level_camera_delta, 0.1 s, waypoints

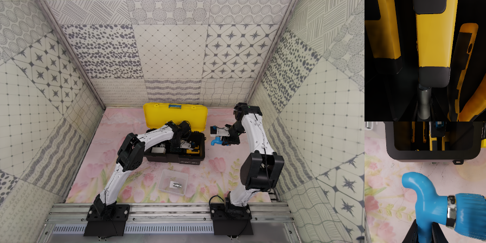R 221 679 418, -30 95 2, 8 1 100, 18. L -31 858 467, 5 100 5, -6 5 -100, 17. Camera 882, 0 77 64, 100 0 0

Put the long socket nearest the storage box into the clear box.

R500500500500500500482 L499445490500500499493
